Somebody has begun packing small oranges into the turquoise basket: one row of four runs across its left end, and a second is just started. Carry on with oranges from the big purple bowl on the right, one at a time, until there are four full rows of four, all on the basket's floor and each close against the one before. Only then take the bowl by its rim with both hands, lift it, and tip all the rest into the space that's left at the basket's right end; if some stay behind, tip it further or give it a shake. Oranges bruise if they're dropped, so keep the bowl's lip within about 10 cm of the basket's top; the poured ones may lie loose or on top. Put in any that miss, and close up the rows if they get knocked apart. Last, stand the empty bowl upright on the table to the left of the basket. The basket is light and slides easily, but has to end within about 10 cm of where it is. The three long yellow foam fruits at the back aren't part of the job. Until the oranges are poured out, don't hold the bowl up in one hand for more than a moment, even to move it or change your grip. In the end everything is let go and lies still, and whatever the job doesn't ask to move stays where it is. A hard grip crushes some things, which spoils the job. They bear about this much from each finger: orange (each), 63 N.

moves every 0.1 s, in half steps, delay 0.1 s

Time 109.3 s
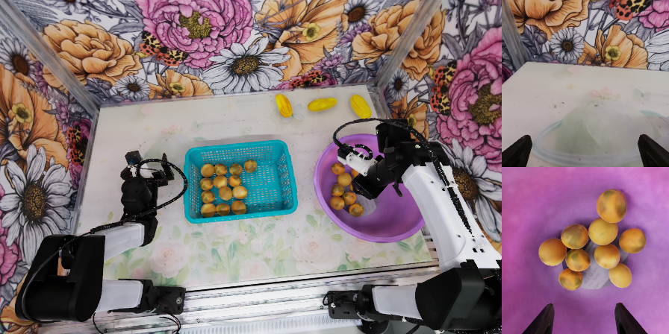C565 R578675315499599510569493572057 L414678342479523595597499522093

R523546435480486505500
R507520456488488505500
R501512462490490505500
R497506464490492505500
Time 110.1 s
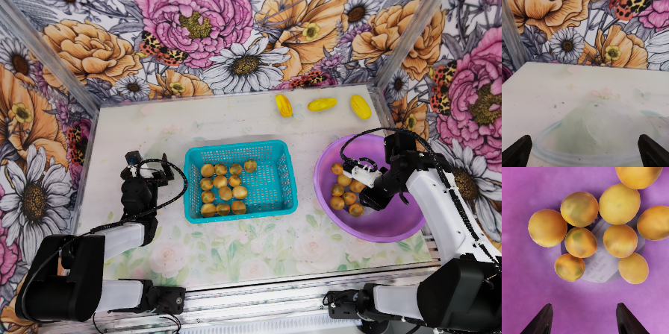C565 R582681311499600506565496576057 L414678342479523595597499522093

R492502471492498505500
R493502483494498504500
R495502490
R498502496
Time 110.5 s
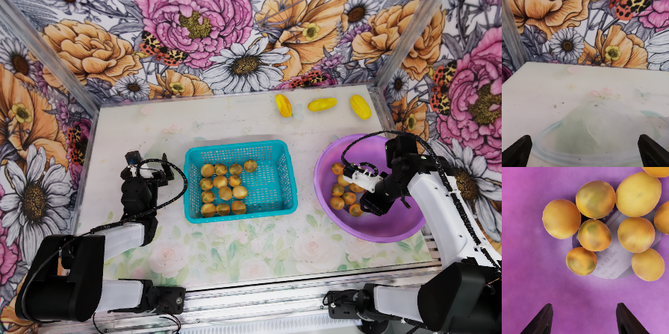C565 R581681307497600502564500577057 L414678342479523595597499522093

hold
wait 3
R498522502
R496544502
R496572504
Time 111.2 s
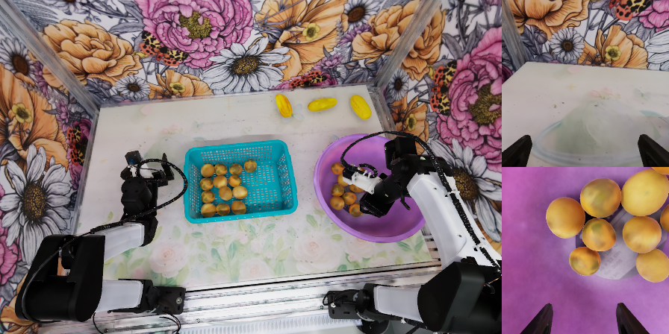C565 R580684305496600500564502577057 L414678342479523595597499522093

R497586512
R497580520506502498500
R498570528508502499500
R498554532508502499500
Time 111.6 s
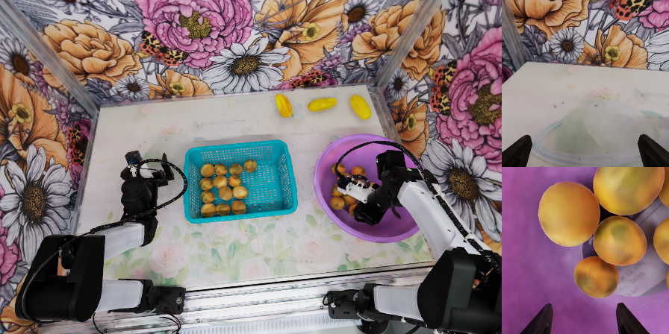C565 R580695303496600499564503577057 L414678342479523595597499522093

R498546528508502499500
R496532522
R497522516
R497512516
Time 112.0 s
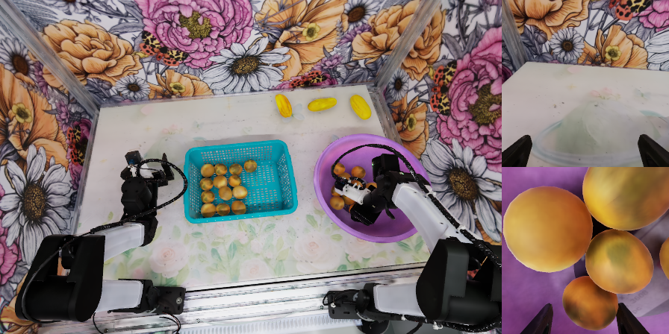C565 R580700305496600502564501577057 L414678342479523595597499522093

R497512512
R497512508
R497512508
R498510506
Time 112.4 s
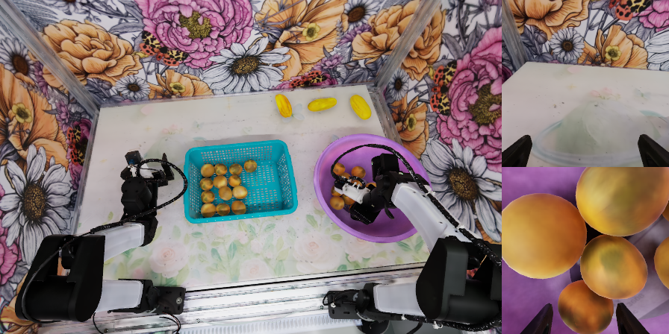C565 R580701306496600503564500577057 L414678342479523595597499522093

R498504504
hold
hold
hold
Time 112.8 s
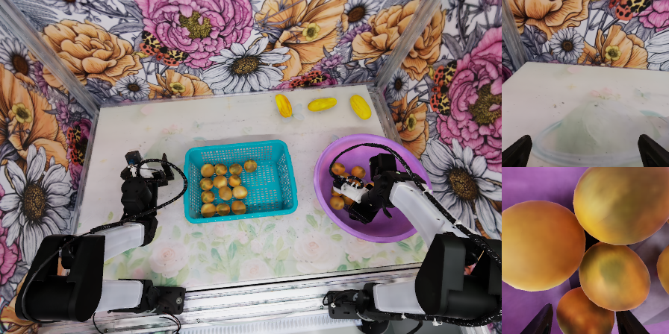C565 R580701307496600502565500576057 L414678342479523595597499522093

R502498500500500500495
R502498500500500500495
R502498500500500500492
R502498500500500500492
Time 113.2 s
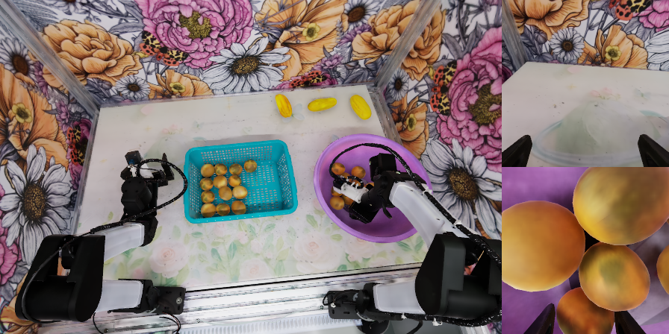C565 R580701307496600502565500576051 L414678342479523595597499522093

R502498500500500500492
R502498500500500500492
R502470500500500500492
R502444498500500500492
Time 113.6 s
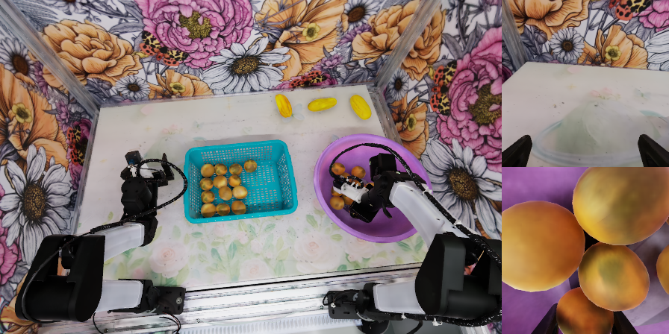C565 R580701307496600502565501576043 L414678342479523595598499522093

R494392502502500500492
R487350507506500498495
R471320506510500499495
R456314499508500499506
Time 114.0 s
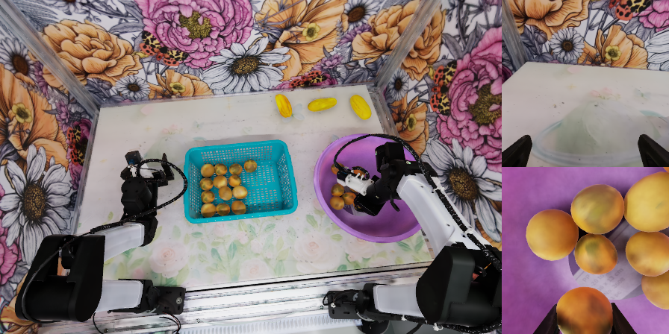C565 R578683311497600507564497577042 L414678342479523595598499522093

R420346496504500500500
R392376502500502498500
R363434512500506498500
R352480527500510498500
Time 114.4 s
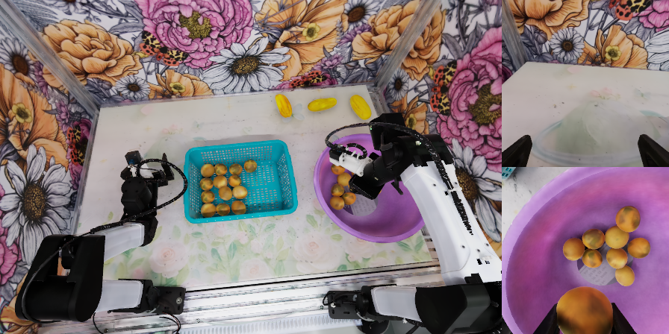C565 R561660315495599513559493580042 L414678342479523595598499522093

R349514539500514496500
R348516555508516497500
R345510567514516499500
R344506571520516501500
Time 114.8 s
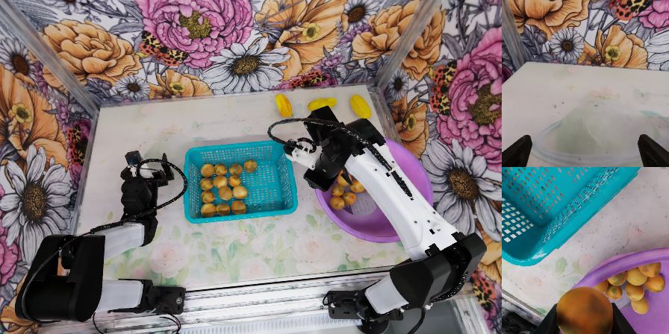C565 R534665320498600509558494581042 L414678342479523595598499522093

R344518573520516501500
R347534569518514501500
R367550561514514501500
R390558552512512501500
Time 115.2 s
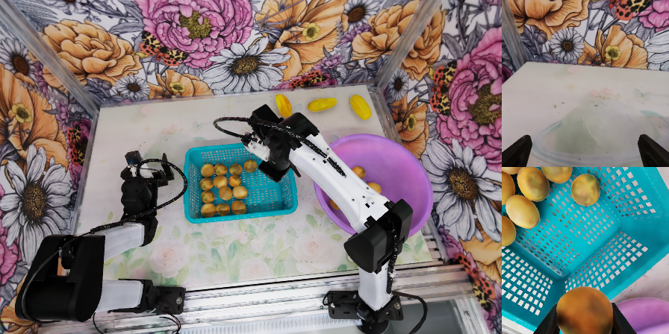C565 R507672329498599514560489579042 L414678342479523595598499522093

R433542539510510501500
R458520531512510503500
R476498524512508503500
R480488523514506505500
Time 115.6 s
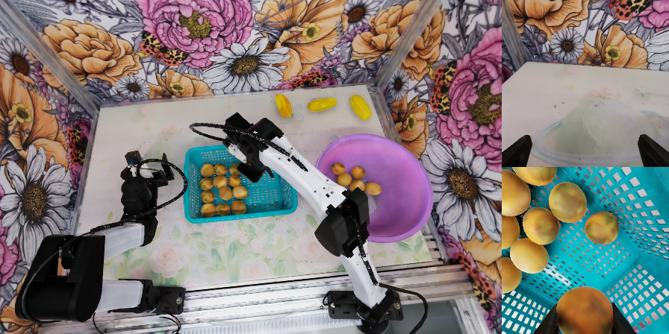C565 R499681332501599514563489577042 L414678342479523595598499522093

R482488521512502505500
R487492515510502503500
R489492513508502503500
R489492513508502503500
R489490513510500503500
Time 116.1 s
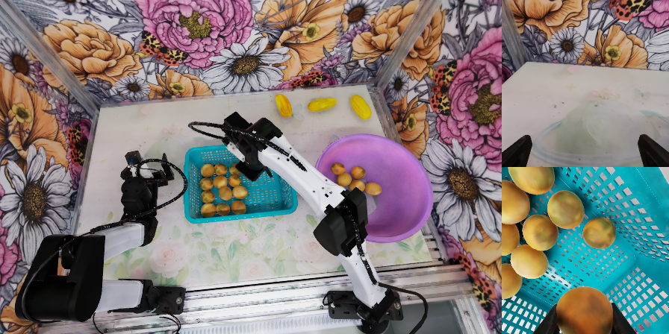C565 R499680333500599515564488576042 L414678342479523595598499522093

R489490513510500503500
R489490511508500503500
R493490510506500502500
R495492508
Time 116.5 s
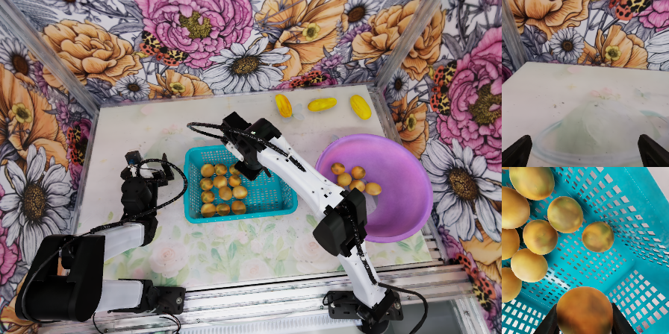C565 R497679334499598518563487576042 L414678342479523595598499522093

R500500504
hold
hold
hold
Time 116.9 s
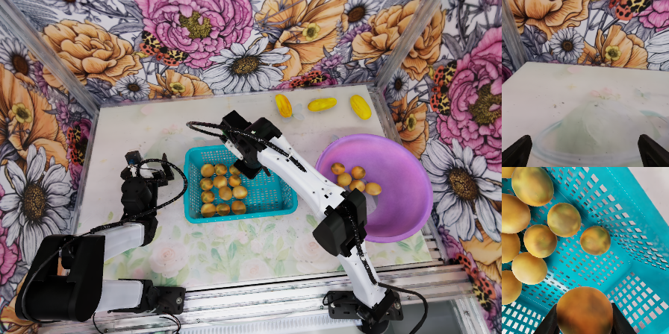C565 R497679334499598519564486576042 L414678342479523595598499522093

hold
R500526496
R498546494
R495574492
R486576495
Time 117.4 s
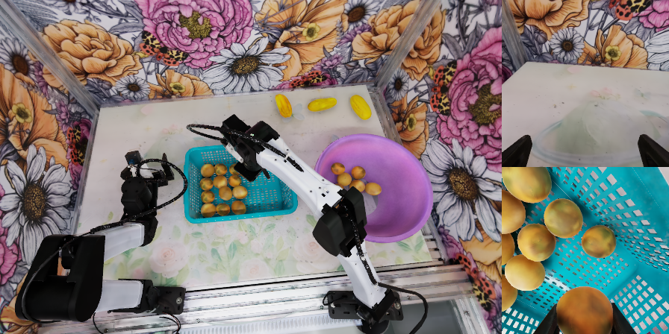C565 R498687333502599516563487576042 L414678342479523595598499522093

R478556502508500507500
R475536510509500509500
R479522513508500507500
R485518511506500504500
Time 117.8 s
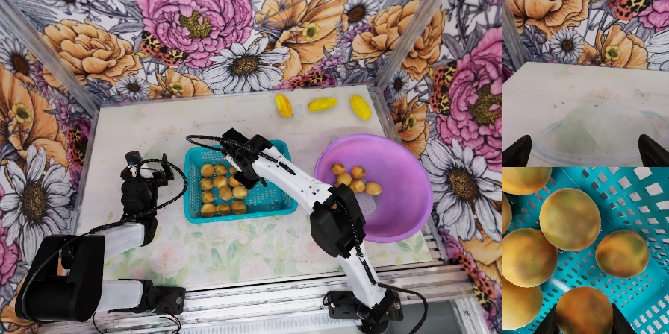C565 R495696333500598518563486576042 L414678342479523595598499522093

R490526505
R494534500
R498530494
R501522492
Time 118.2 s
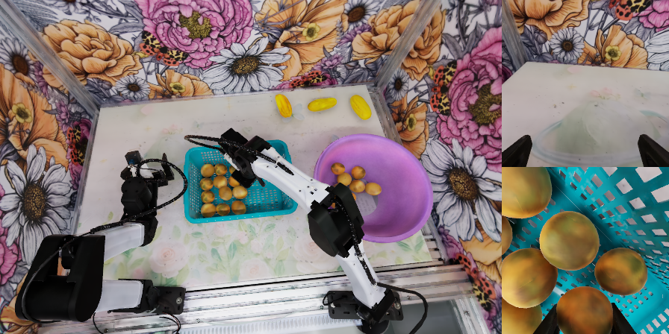C565 R494698335498598520564486576042 L414678342479523595598499522093

R500514494
R502510494
R502510494
R502510494
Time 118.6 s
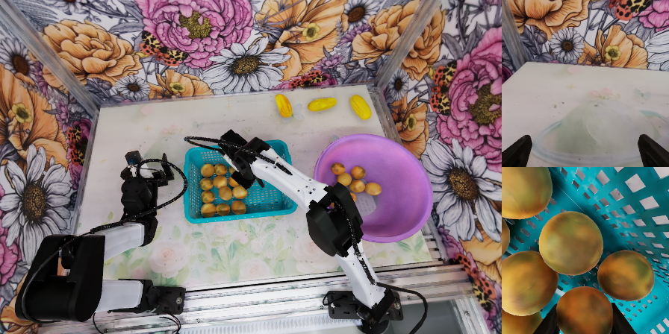C565 R494699335498598520564486576042 L414678342479523595598499522093

R502510494
R502508494
R502506496
hold
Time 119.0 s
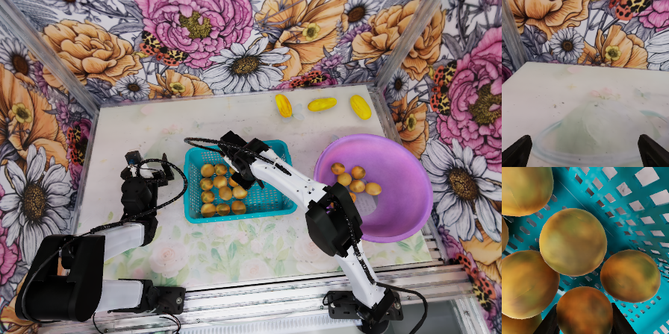C565 R494700334499598519563486576042 L414678342479523595598499522093

hold
hold
hold
R502498500500500500515
R502498500500500500515
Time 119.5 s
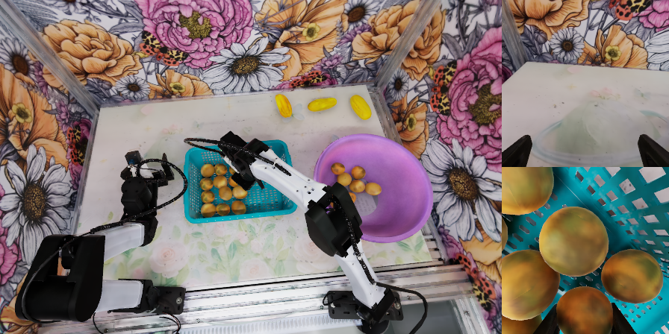C565 R494700334499598519563486576047 L414678342479523595598499522093

R502498500500500500510
R500500498
R500474494
R501448490
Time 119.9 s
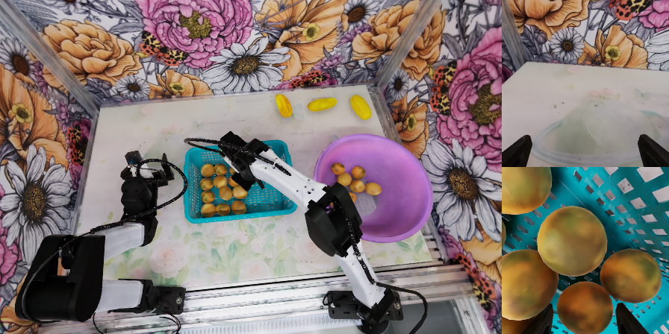C565 R494700334500598519563485576056 L414678342479523595598499522093

R511398489502500502500
R517350489506500506500
R553324488505502508500
R590310482505502508500
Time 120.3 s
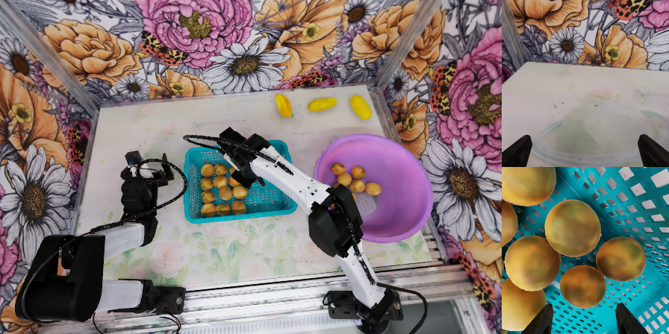C565 R495689333500598519563485576056 L414678342479523595598499522093

R634340480499504508500
R666380480494506504500
R681428471488506501500
R677456467484502499500
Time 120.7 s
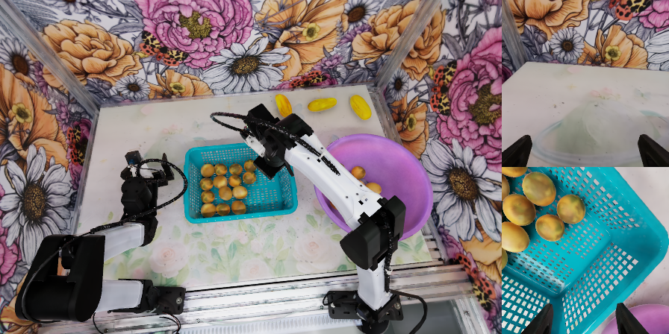C565 R519669332500598519569487571056 L414678342479523595598499522093

R669464466484500501500
R663458470488498503500
R665462470490496505500
R665468466490496505500
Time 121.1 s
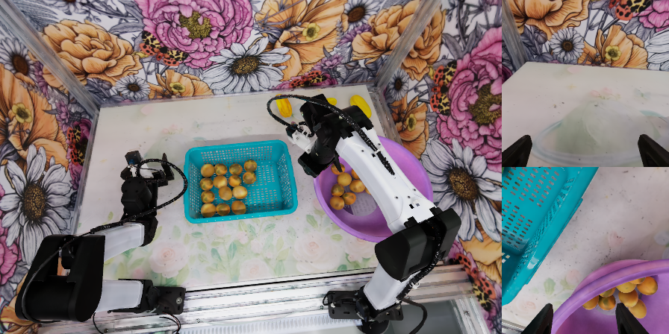C565 R548666330502599511574491566056 L414678342479523595598499522093

R661492466488494505500
R655512467488494503500
R643540470488492503500
R634556478490492503500
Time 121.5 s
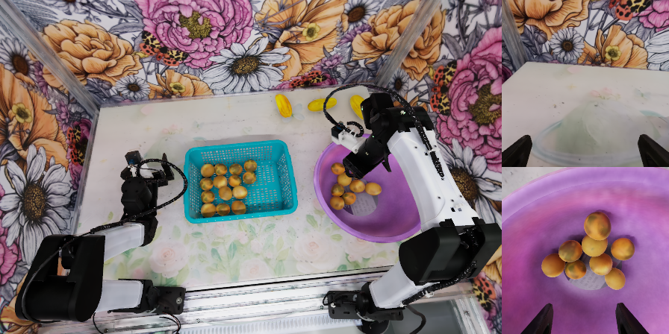C565 R577669326502600503578497562056 L414678342479523595598499522093

R611558488496492506500
R592558497498492506500
R560548504498490504500
R536540505498490504500
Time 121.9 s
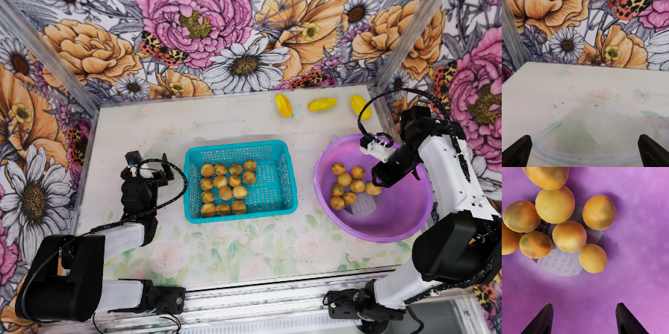C565 R595678324502600499580499560056 L414678342479523595598499522093

R512520503500490504500
R504508498500492504500
R500502496500494504500
R500502494498496506500
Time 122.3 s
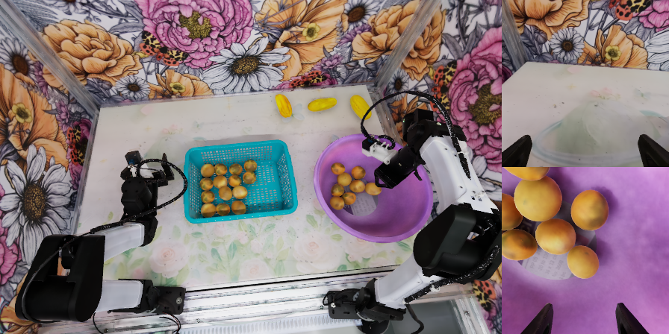C565 R596681326502600500577498563056 L414678342479523595598499522093

R501502492498498506500
R499502492498498506500
R499502492
R494502494
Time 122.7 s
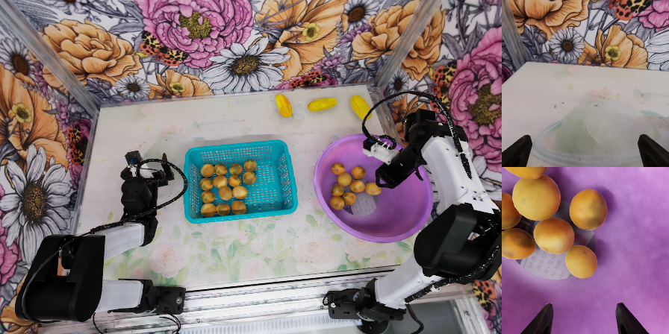C565 R597681326501600501577499564056 L414678342479523595598499522093

R496502494
R496500494
R498502494
hold
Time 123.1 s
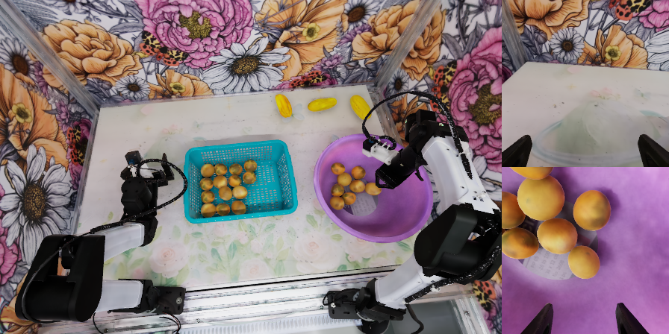C565 R596681325500600500577500564056 L414678342479523595598499522093

hold
hold
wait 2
R500520502
R502542502
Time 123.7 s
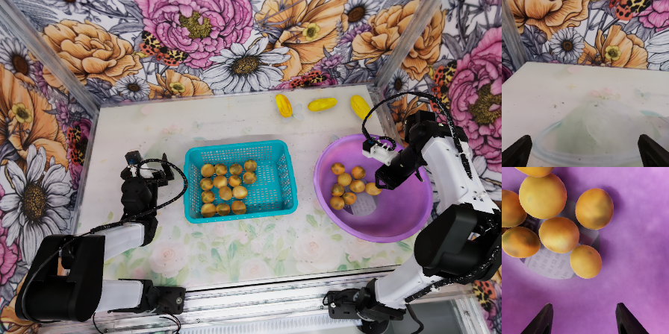C565 R596682324499600499577501564056 L414678342479523595598499522093

R502570504
R505586512
R507580521506500496500
R508564527510500497500
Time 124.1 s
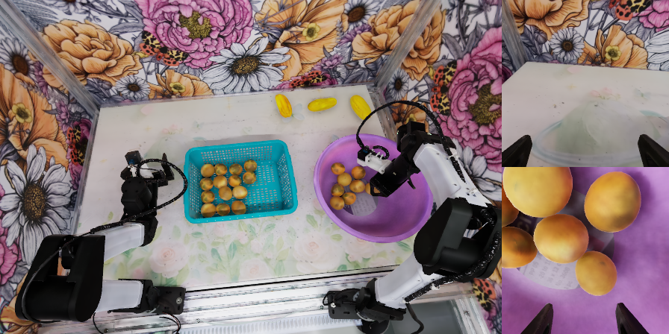C565 R595694321498600494577505564056 L414678342479523595598499522093

R508544529512500495500
R503542520508500499500
R497534510
R494526504
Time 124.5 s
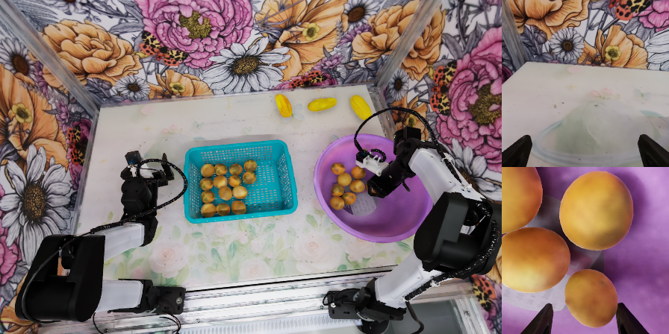C565 R597700324500600499577501563056 L414678342479523595598499522093

R495512508
R497502512
R497500512
R497500510
